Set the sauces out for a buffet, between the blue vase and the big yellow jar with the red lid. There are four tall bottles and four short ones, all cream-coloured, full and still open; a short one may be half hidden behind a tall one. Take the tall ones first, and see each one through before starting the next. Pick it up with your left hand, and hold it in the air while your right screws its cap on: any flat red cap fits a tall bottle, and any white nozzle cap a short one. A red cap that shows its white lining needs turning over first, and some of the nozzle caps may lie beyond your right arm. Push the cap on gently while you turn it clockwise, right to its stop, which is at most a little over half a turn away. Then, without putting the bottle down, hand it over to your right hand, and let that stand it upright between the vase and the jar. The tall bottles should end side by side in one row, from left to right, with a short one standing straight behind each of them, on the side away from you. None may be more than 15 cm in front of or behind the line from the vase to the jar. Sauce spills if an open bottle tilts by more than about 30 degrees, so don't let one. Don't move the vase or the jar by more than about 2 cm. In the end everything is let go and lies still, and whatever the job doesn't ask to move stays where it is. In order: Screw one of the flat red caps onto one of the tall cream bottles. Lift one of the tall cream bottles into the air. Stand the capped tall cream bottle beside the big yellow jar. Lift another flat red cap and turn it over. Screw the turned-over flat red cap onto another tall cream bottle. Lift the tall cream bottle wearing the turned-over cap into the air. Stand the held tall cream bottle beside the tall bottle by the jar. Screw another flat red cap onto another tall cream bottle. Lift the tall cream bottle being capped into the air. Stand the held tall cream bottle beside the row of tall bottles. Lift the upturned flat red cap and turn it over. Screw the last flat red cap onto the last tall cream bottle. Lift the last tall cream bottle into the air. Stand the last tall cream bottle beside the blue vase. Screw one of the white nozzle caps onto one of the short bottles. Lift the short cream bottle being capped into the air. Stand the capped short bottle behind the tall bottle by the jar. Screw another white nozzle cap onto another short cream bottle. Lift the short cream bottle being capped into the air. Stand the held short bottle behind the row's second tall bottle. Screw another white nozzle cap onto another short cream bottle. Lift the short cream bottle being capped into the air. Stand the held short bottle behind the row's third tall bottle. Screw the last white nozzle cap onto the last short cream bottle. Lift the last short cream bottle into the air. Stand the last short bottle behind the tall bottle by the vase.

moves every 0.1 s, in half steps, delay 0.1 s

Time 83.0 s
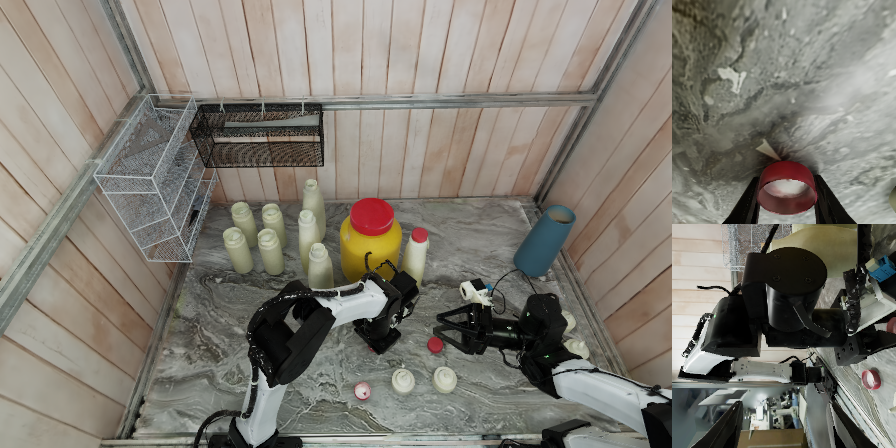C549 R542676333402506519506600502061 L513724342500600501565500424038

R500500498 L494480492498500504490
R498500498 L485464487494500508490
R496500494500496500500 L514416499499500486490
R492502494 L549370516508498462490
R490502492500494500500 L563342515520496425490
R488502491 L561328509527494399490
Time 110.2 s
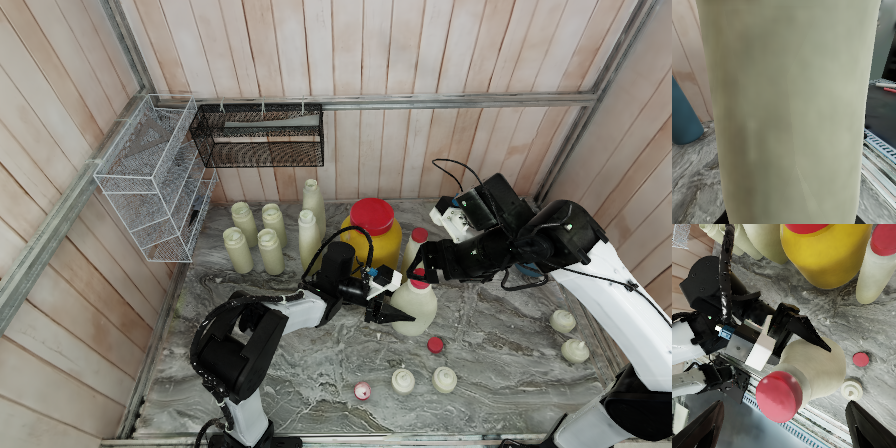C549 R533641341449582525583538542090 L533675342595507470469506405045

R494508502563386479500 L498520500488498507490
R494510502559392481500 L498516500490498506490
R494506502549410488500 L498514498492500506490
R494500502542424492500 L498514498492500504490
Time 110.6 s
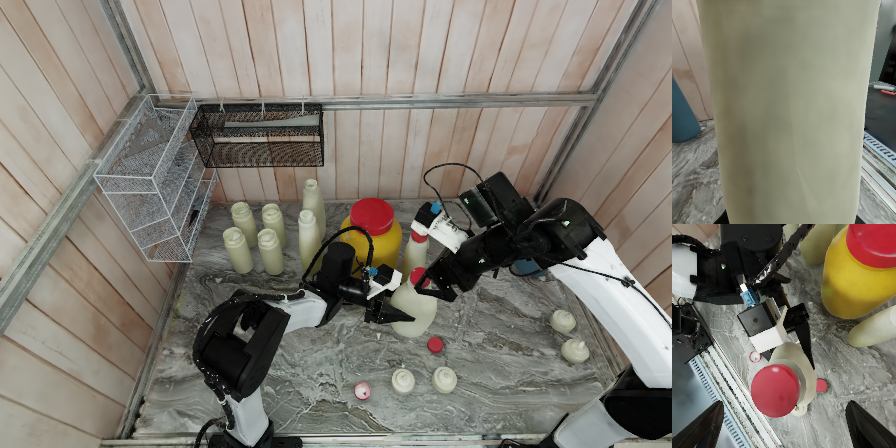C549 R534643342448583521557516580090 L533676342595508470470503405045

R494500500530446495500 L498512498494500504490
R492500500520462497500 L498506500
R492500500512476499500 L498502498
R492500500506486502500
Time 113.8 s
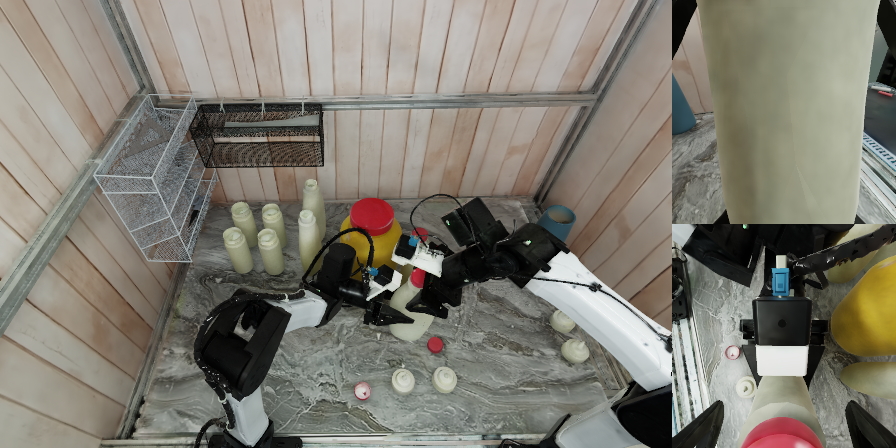C549 R529658344443580518530500595090 L533678342595509470470499405045

R504504502
R502504502
hold
hold
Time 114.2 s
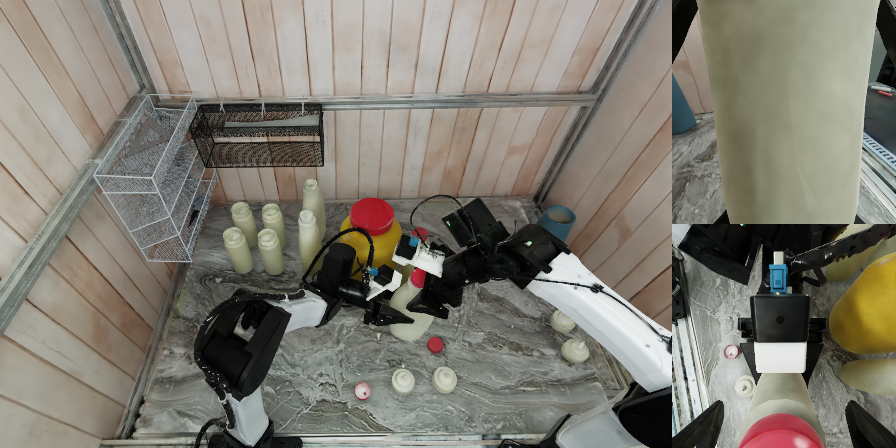C549 R529658344444580519531500595090 L533678342595509470470499405045

hold
R500500500498498498460
R500500500498498498460
R500500500498498500460
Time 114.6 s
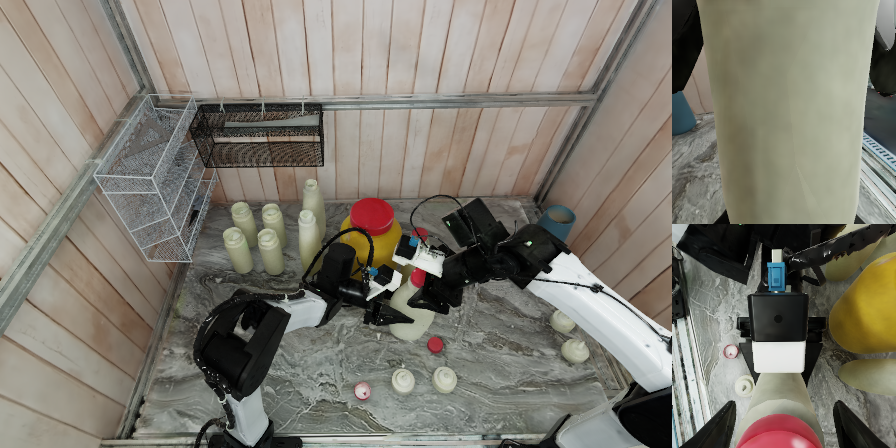C549 R529658344444580519531500595061 L533678342595509470470499405045

R500500502500500500460
R500500504500500500460
R500500502500500500460
R500500504500500500460
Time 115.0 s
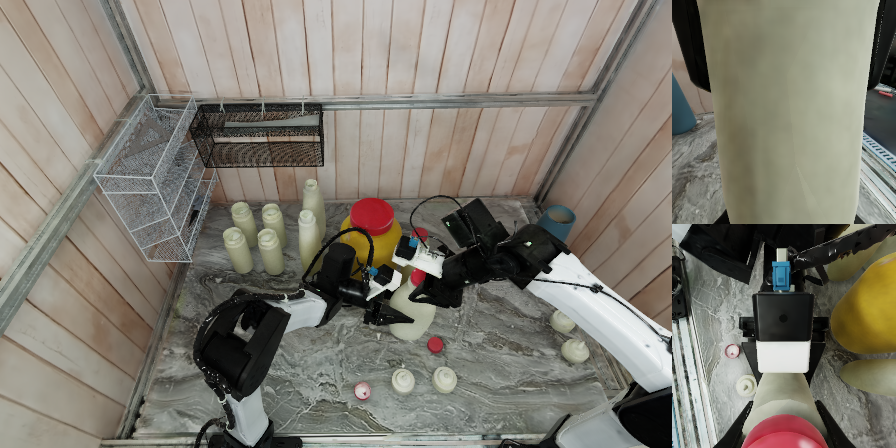C549 R529658343444581518531500595042 L533678342595509470470499405045

R500500502500500500460
R498500502500500500460
R490478504506498508490 L500520500492498504490
R482454509513496515490 L498540500484494511490
R477432513521496523490 L496558500479492517490
R471410515528494531490 L494578498471490523490
R467396518532494535490 L494590498467488528540
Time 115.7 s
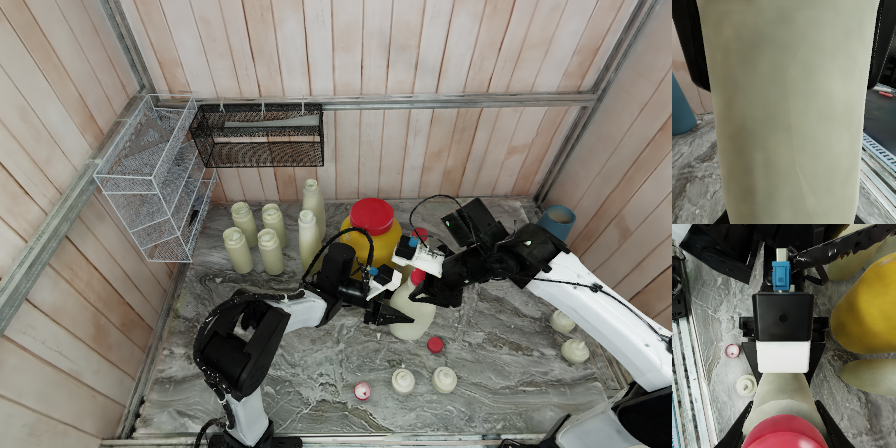C549 R529658343444581518531500595042 L533678342595509470470499405045

R465380520536492540490 L492604496461486532540
R461366522542492544490 L490612496458486534540
R455348526546492550490 L490630498452484538509
R477344519544494546490 L476634495448486541500
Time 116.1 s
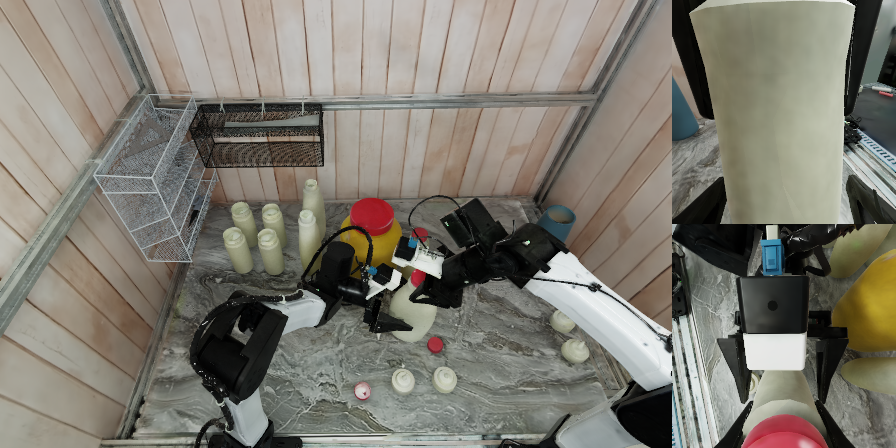C549 R529659343445581517531501595042 L532675341595508470470502405089

R501342512542498542490 L464632492446488541500
R533324528546520542490 L442626511454480538500
R564308547548544542490 L425616528466472534500
R592300576552570544490 L406616549475454531500
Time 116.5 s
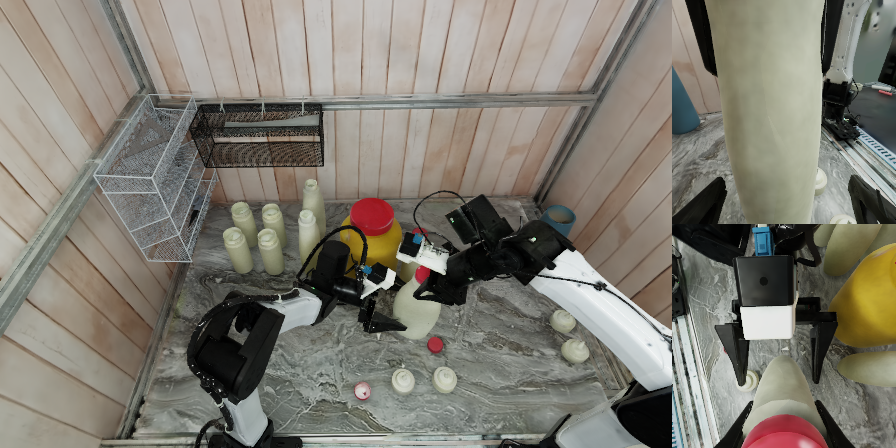C549 R533657345446582520536501593042 L528676344596509472472502404089

R605296597558588545490 L397620557477438531500
R614306613560602545490 L395630559475426529500
R616320621560608545490 L399630565479418527500
R601328635564608547490 L403632567477410525500
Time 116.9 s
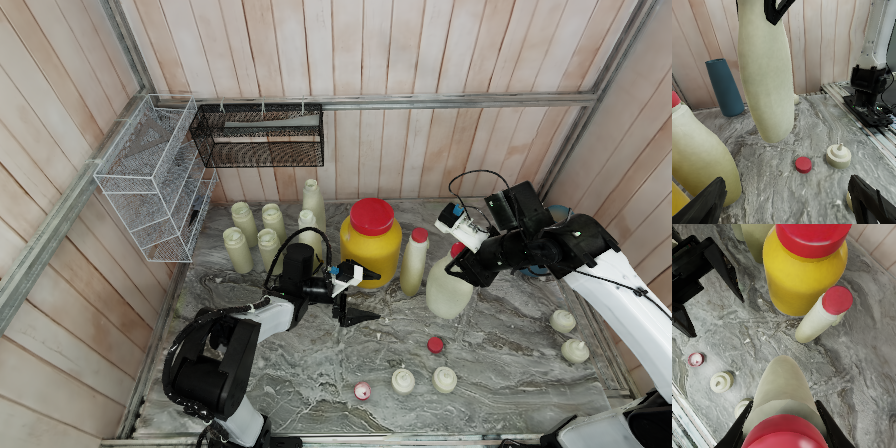C549 R554651357466582545576496565042 L511678352599510501499514401089

R589326648570606549490 L405632571473406521500
R550332666577594550490 L403630571469402516500
R519340683581582552490 L399628573467400512500
R487362691583570552490 L393624569464398506500
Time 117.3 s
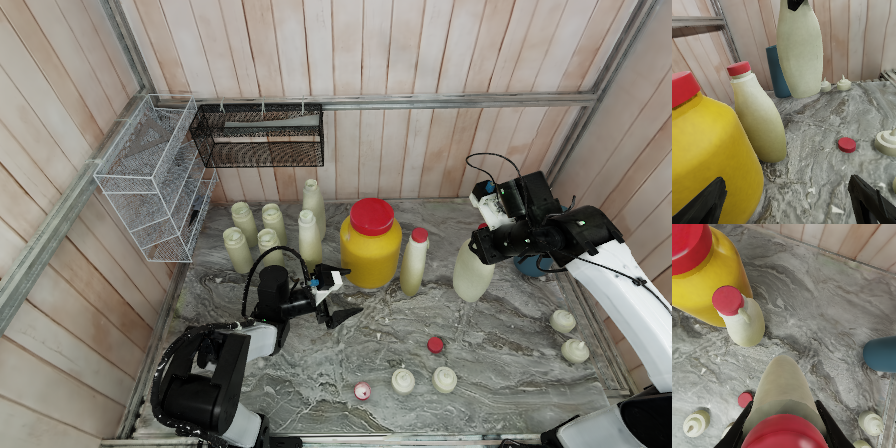C549 R567653371490581558597495524042 L499682360593509537534522409089

R471374688583562552490 L389618567464398500500
R466374660584548548490 L385612564464398496496
R466366636586534544490 L379616562461398490500
R475362601584524536490 L377616568459398486495
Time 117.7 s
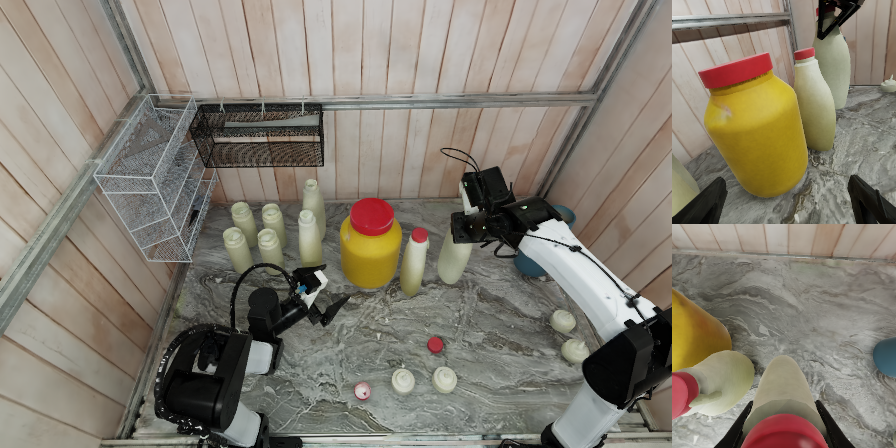C549 R563666389498579561600500503042 L488682367574500567566522428087

R484370579578518530490 L373612574459400482500
R491374566571516525490 L382616578459406480500
R495374560567514523490 L387626575457414480500
R495360558567514523490 L409634570455428486500
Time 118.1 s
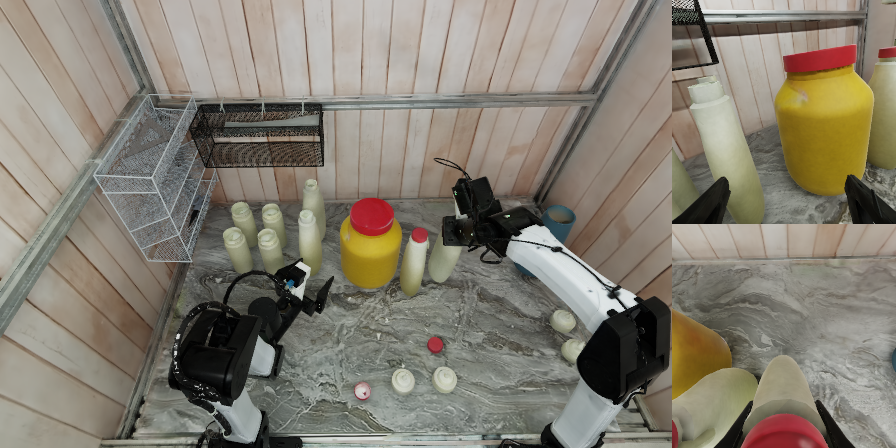C549 R562673391498578562600502500041 L478685376550496586586512451084

R493348562571514523490 L429620559463442490500
R493350560567512521490 L446600539470456493500
R493360556561512519490 L455594520472466497500
R494382546551510516490 L458588506474472499500
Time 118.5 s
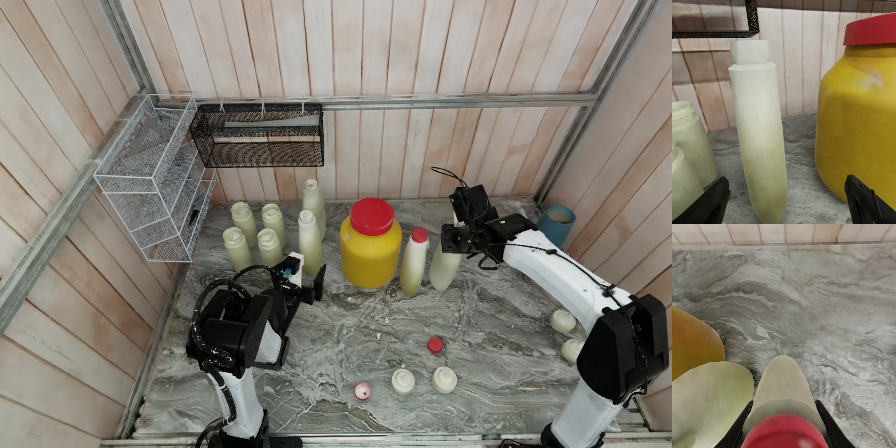C549 R563678390499580560600501500041 L472690386534499594594503466084

R496408540541510512490 L462590500474474501500
R497438528528508509490 L464594498472476501500
R497466520518506505490 L464594498472476501500
R498484510512504503490 L466592496472476501500
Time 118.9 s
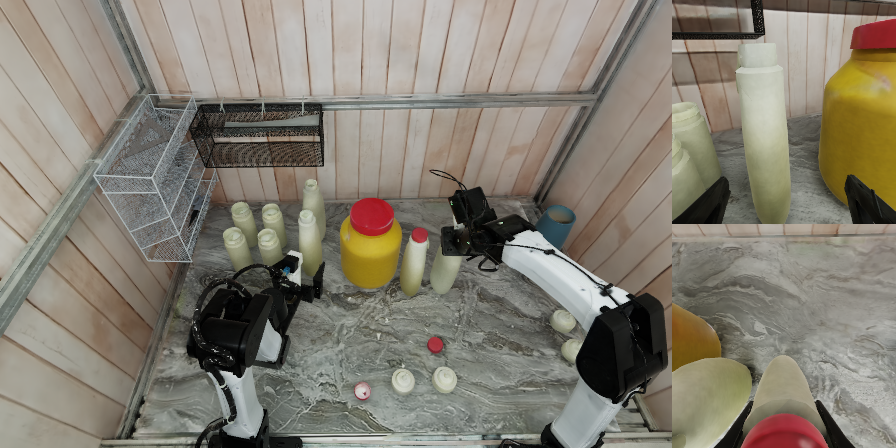C549 R563679389500581558600501500041 L472689386533498594594503467084

R500510500502504500490 L466592498472476501500
R500510500 L468588496474478503500
R500508500 L470574493478482503500
R500508500 L476554493484486503500
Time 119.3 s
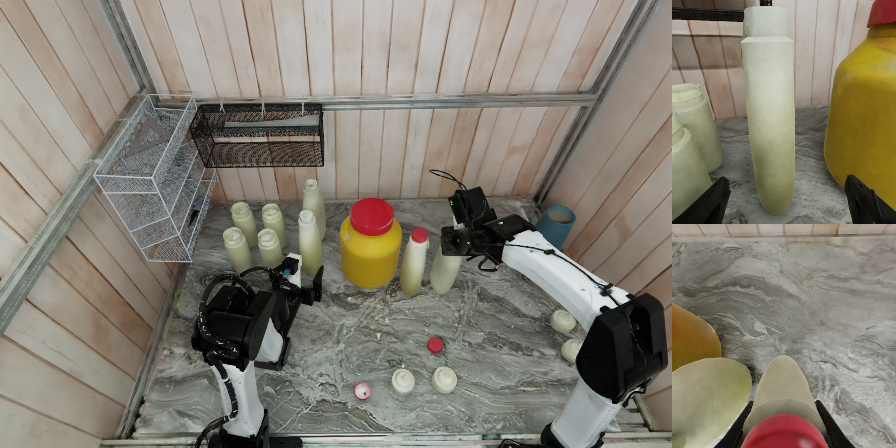C549 R563679389500581558600501500041 L470697386528506596596501472084

R500508500 L482528499492490502500
R500508500 L488510501498494502500
R500508500 L494504500
R502508500
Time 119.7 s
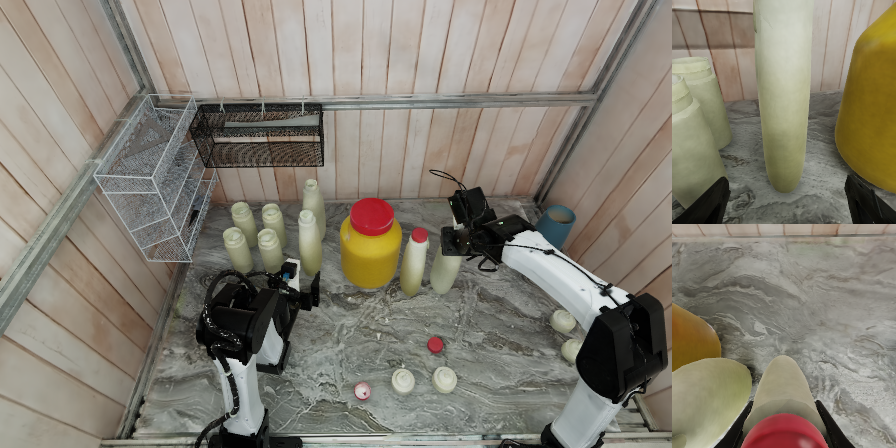C549 R563679389500581559600500499041 L468701386524510597597500476084

R502508500
R502508500
R502508500 L502496500
R502508500 L502496500
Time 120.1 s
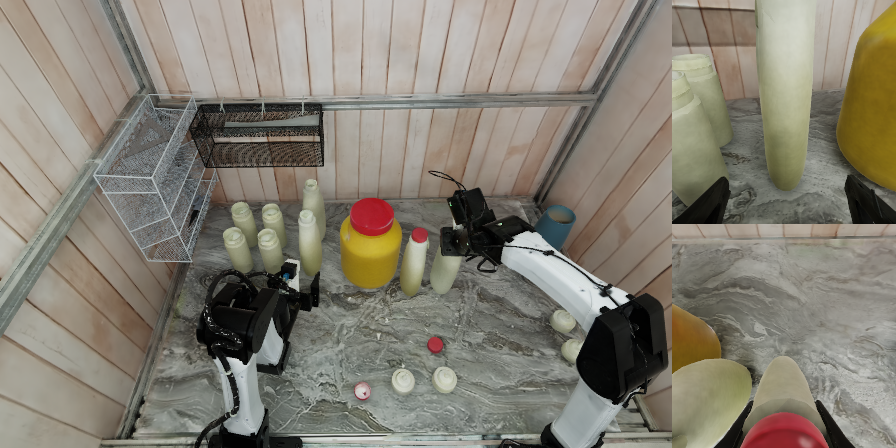C549 R563679389500580560600500499041 L467701386523511597597500476084

R502508500 L502496500
R502508500 L502496500
R502508500 L502496500
R502508498 L502496500
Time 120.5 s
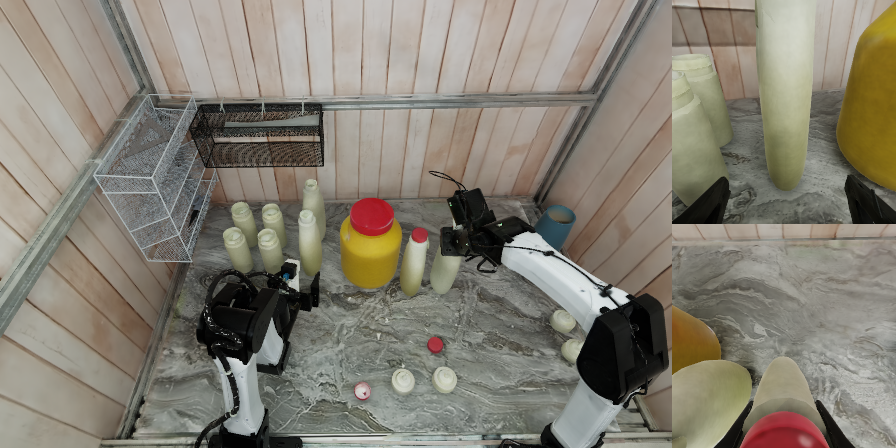C549 R563679389501580560600500499041 L467701386523511597597500476084

R502508498 L502496500
R502508498 L502496500
R502508498 L502496500
R502508498 L500494500
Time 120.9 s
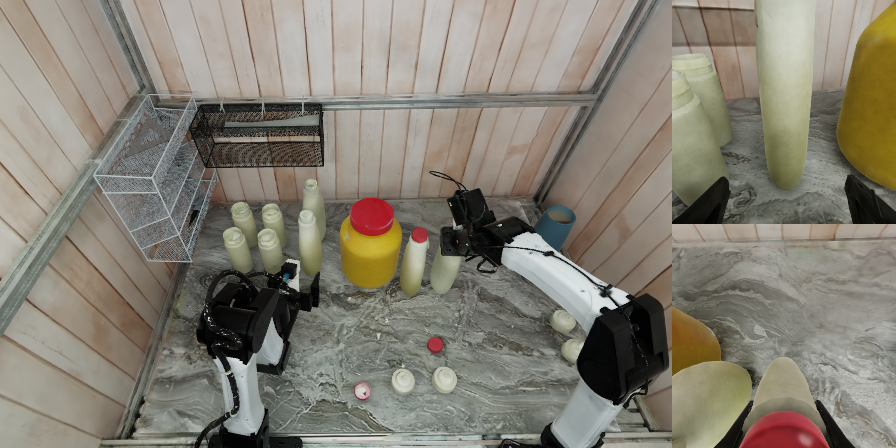C549 R563679389501580560600501498041 L467702386523511597597501476084

R502508498 L500494500
R502508498 L500494500
R502508498 L502494500
R502508498 L500494502
R502508498 L500494502
R502508496 L500494502
R502508498496500500524 L502494500
R502508498496500500524 L500494502
R502508496496500500522 L500494502
R500504498 L500494502
L502496500
